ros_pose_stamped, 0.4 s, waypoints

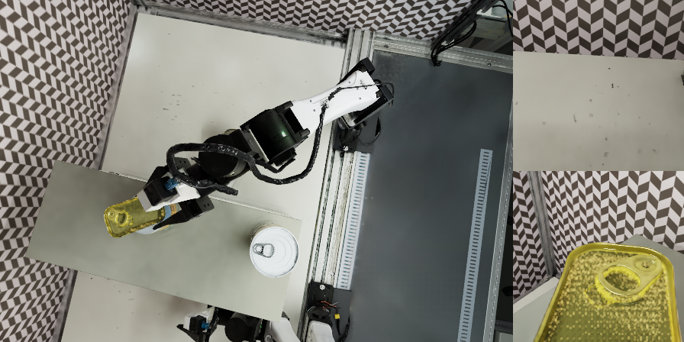R 410 47 472, 75 63 -19, 65 -76 0, 55. L 379 316 120, 98 9 -16, 9 -100 0, 95. Camera 232 4 1038, 3 -9 -100, -98 -18 -1
right_pose: {position: {x: 0.4100, y: 0.0470, z: 0.4719}, orientation: {x: -0.725, y: -0.264, z: -0.597, w: 0.220}}
right_gripper: {position: 0.0546}
left_pose: {position: {x: 0.3795, y: 0.3160, z: 0.1204}, orientation: {x: -0.762, y: -0.033, z: -0.646, w: 0.029}}
left_gripper: {position: 0.0950}

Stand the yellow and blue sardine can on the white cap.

right_pose: {position: {x: 0.4088, y: 0.0464, z: 0.4720}, orientation: {x: -0.727, y: -0.262, z: -0.595, w: 0.219}}
right_gripper: {position: 0.0778}
left_pose: {position: {x: 0.3795, y: 0.3161, z: 0.1207}, orientation: {x: -0.761, y: -0.033, z: -0.647, w: 0.030}}
